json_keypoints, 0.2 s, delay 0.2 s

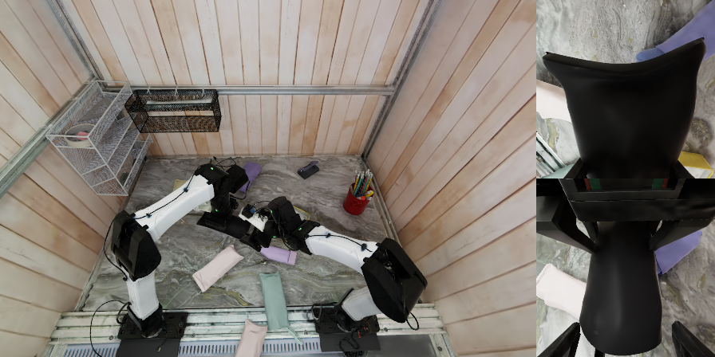R 257 7 143, 28 79 -55, 94 -35 -2, 79. L 286 95 153, 3 9 -100, 94 -34 0, 56. Camera -122 -52 880, 64 -2 -77, -2 -100 0
{"right": {"points": [223.8, -87.9, 208.8, 210.9, 24.0, 144.1, 304.1, -10.5, 142.2]}, "left": {"points": [282.1, 84.4, 272.8, 321.4, 81.7, 153.2, 249.9, 107.7, 153.4]}}

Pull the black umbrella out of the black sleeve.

{"right": {"points": [222.8, -84.9, 208.9, 209.9, 27.5, 144.8, 303.7, -7.2, 143.1]}, "left": {"points": [282.1, 84.5, 272.8, 317.9, 82.9, 153.3, 253.4, 106.4, 153.4]}}
